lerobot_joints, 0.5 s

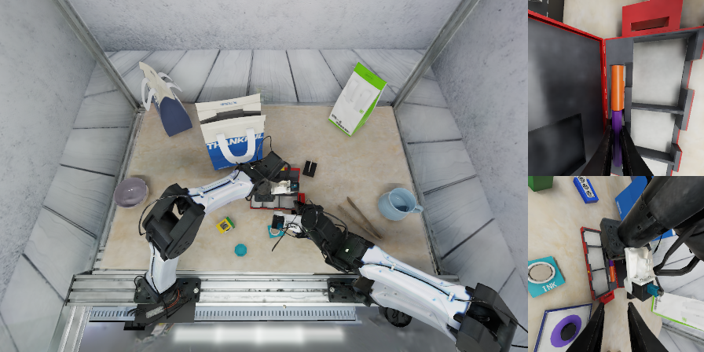R joints 52 60 27 -7 19 -47, 234 -101 116, 71 36 -60, 68 -18 71, 29. L joints -45 120 84 -35 2 49, 331 -21 24, 22 -25 -94, -97 3 -23, 10. Camera 0 0 850, 43 0 -90, 0 -100 0
{"right_j1.pos": 52.0, "right_j2.pos": 60.3, "right_j3.pos": 26.9, "right_j4.pos": -6.6, "right_j5.pos": 19.2, "right_j6.pos": -47.2, "right_grip.pos": 32, "left_j1.pos": -44.6, "left_j2.pos": 120.4, "left_j3.pos": 83.7, "left_j4.pos": -34.7, "left_j5.pos": 2.0, "left_j6.pos": 48.8, "left_grip.pos": 11}

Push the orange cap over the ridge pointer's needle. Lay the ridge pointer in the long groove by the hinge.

{"right_j1.pos": 52.0, "right_j2.pos": 60.3, "right_j3.pos": 26.9, "right_j4.pos": -6.6, "right_j5.pos": 19.2, "right_j6.pos": -47.2, "right_grip.pos": 33, "left_j1.pos": -44.5, "left_j2.pos": 121.8, "left_j3.pos": 84.0, "left_j4.pos": -35.3, "left_j5.pos": 2.3, "left_j6.pos": 48.9, "left_grip.pos": 0}
